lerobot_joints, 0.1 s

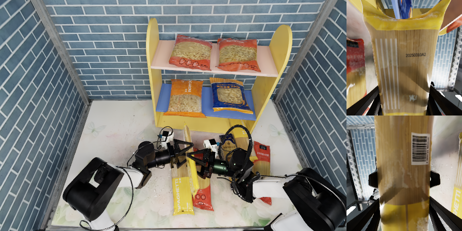R joints 33 87 23 63 -42 90, 245 -8 178, 25 97 -2, -2 -1 -100, 79. L joints -31 98 33 64 43 -90, 289 -8 177, 27 -96 -1, 1 -1 100, 80. Camera -114 59 882, 64 0 -77, -1 -100 -1
{"right_j1.pos": 33.2, "right_j2.pos": 87.4, "right_j3.pos": 23.2, "right_j4.pos": 63.2, "right_j5.pos": -41.9, "right_j6.pos": 89.7, "right_grip.pos": 86, "left_j1.pos": -31.3, "left_j2.pos": 97.7, "left_j3.pos": 32.8, "left_j4.pos": 64.5, "left_j5.pos": 43.1, "left_j6.pos": -90.4, "left_grip.pos": 86}

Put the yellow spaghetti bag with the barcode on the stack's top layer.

{"right_j1.pos": 33.2, "right_j2.pos": 87.1, "right_j3.pos": 23.1, "right_j4.pos": 62.6, "right_j5.pos": -41.4, "right_j6.pos": 89.9, "right_grip.pos": 75, "left_j1.pos": -31.3, "left_j2.pos": 97.3, "left_j3.pos": 32.5, "left_j4.pos": 64.9, "left_j5.pos": 43.2, "left_j6.pos": -90.3, "left_grip.pos": 77}
